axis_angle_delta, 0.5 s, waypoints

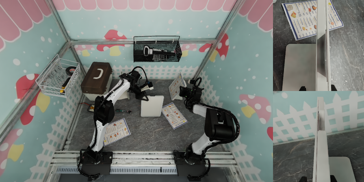R 484 -331 174, 95 9 -29, 2 -97 -25, 23. L 365 -29 187, -18 -70 -69, -96 -3 28, 23. Camera -119 48 881, 62 0 -78, 0 -100 0

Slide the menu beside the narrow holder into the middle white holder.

right position: -0.5 0.0 -2.2; rotation: 0.19 0.98 0.00 3.7; gripper: 4.3
left position: 0.0 0.3 0.1; rotation: 0.57 -0.62 0.53 1.1; gripper: 4.2
